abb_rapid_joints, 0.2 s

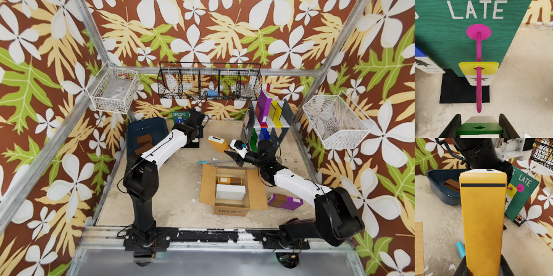R joints 23 80 42 24 -34 -25, 340 -53 219, 50 83 -22, 85 -44 28, 25. L joints -27 109 95 -35 -19 -22, 481 118 190, 70 1 -72, 3 -100 1, 35. Camera -130 44 880, 63 0 -77, 1 -100 1
T_ROB_R: MoveAbsJ [23.3,79.8,41.9,23.6,-34.2,-25.3], vmax, fine, tool0;
T_ROB_R: g_MoveTo 25.0;
T_ROB_L: MoveAbsJ [-27.2,108.7,95.5,-35.0,-19.2,-22.3], vmax, fine, tool0;
T_ROB_L: g_MoveTo 35.4;

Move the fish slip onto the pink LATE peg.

T_ROB_R: g_MoveTo 0.0;
T_ROB_L: MoveAbsJ [-27.4,109.1,96.5,-35.1,-20.4,-22.4], vmax, fine, tool0;
T_ROB_L: g_MoveTo 30.4;
